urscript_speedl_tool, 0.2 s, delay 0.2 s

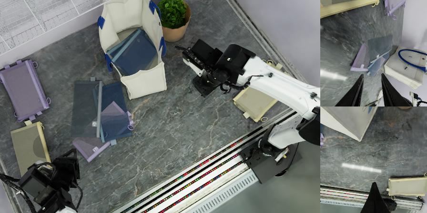R 141 839 299, -12 98 14, 76 0 65, 0. L -287 903 66, 4 72 70, 4 -70 72, 38. Camera 1010, 0 97 26, 100 0 0

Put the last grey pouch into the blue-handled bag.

speedl(in_tool([-0.028, -0.147, -0.005, -0.06, 0.99, 0.26]), a=5) # right
rq_move(255) # right
speedl(in_tool([0.044, 0.081, 0.058, -0.63, 0.19, 0.03]), a=5) # left
rq_move(153) # left
